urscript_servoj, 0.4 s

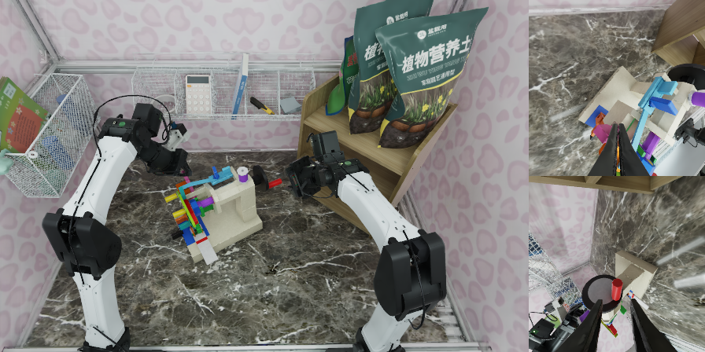R joints 15 97 86 -37 -25 79, 419 -116 213, 46 57 -68, -62 -35 -70, 37. L joints -9 119 128 -79 24 2, 441 165 226, 24 -45 -86, -32 -87 37, 0. Camera -122 -55 879, 64 0 -77, -1 -100 -1
servoj([0.2614, 1.6904, 1.4927, -0.6529, -0.4386, 1.3705]) # right
rq_move(155) # right
servoj([-0.1590, 2.0777, 2.2300, -1.3770, 0.4125, 0.0395]) # left
rq_move(255) # left

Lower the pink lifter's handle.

rq_move(158) # right
servoj([-0.1178, 2.1134, 2.1723, -1.2920, 0.4082, 0.0861]) # left
